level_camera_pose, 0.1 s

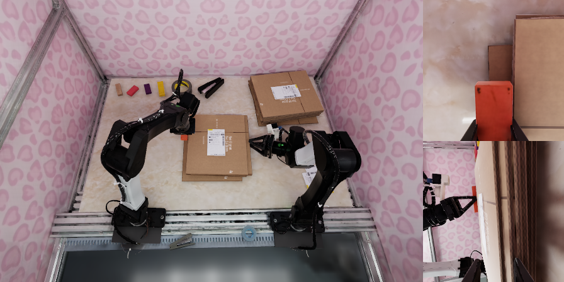R 190 881 466, -91 24 33, 24 97 -7, 31. L -107 878 528, -1 95 31, 100 2 -1, 29. Camera 941, 1 88 48, 100 -1 0
R547720367409524533524597493031 L473719382499595531600502499029

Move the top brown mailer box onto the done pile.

R547721366408525531523597490030 L473719382499595531600502499012
